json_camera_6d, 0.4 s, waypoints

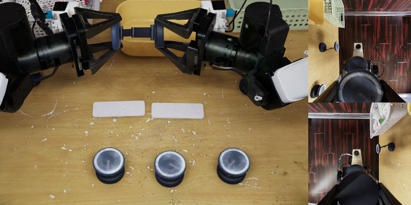R 16 -128 752, -92 -31 26, 1 62 78, 57. L -70 -126 742, 92 -31 25, 0 -63 -78, 61. Camera 726, 0 -63 -78
{"right": {"position": [0.016, -0.128, 0.752], "rotation": [0.399, -0.721, 0.567, 0.010, 0.622, 0.783], "gripper": 0.057}, "left": {"position": [-0.070, -0.126, 0.742], "rotation": [-0.393, -0.714, 0.580, -0.001, -0.630, -0.776], "gripper": 0.061}}

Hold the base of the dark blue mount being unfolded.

{"right": {"position": [0.038, -0.114, 0.768], "rotation": [0.603, -0.658, 0.450, 0.218, 0.679, 0.701], "gripper": 0.016}, "left": {"position": [-0.088, -0.117, 0.772], "rotation": [-0.599, -0.651, 0.467, 0.181, -0.678, -0.712], "gripper": 0.020}}
